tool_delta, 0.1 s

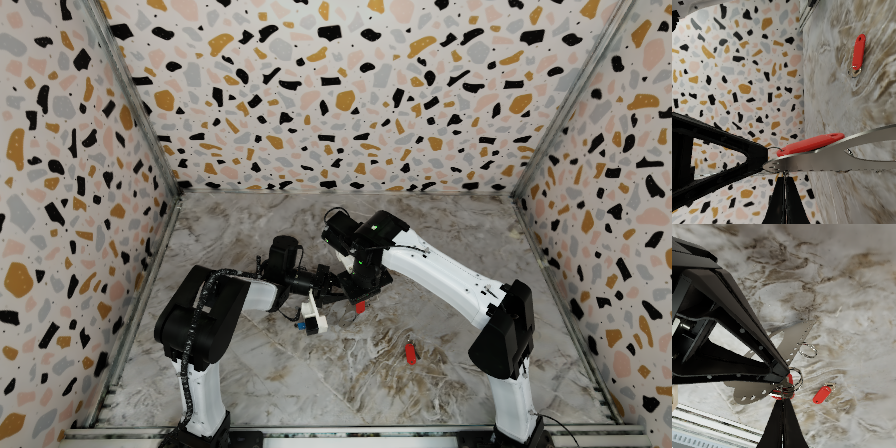R 73 720 394, -2 100 8, 89 -2 46, 2. L 54 744 411, 98 8 -18, -8 100 5, 2. Camera 875, 2 77 64, 100 -2 0

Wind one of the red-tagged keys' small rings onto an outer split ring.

R500500500500500500498 L500501500500500499513
